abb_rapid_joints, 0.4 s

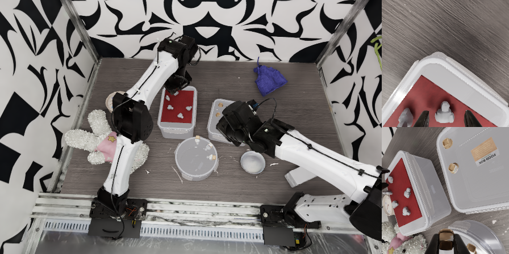R joints 48 77 59 -33 11 80, 268 -54 175, 55 34 -76, -39 -70 -60, 12. L joints -25 138 141 -85 -12 -60, 450 125 134, 17 11 -98, 59 -81 0, 36. Camera -99 29 843, 47 3 -88, 5 -100 -1
T_ROB_R: MoveAbsJ [47.6,77.1,59.5,-33.1,11.0,79.6], vmax, fine, tool0;
T_ROB_R: g_MoveTo 12.3;
T_ROB_L: MoveAbsJ [-24.6,137.6,141.2,-85.4,-11.6,-59.6], vmax, fine, tool0;
T_ROB_L: g_MoveTo 35.7;

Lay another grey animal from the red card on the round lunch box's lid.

T_ROB_R: MoveAbsJ [49.7,83.9,67.9,-26.4,16.1,73.4], vmax, fine, tool0;
T_ROB_R: g_MoveTo 0.0;
T_ROB_L: MoveAbsJ [-24.2,137.6,140.1,-84.7,-11.3,-59.2], vmax, fine, tool0;
T_ROB_L: g_MoveTo 36.3;
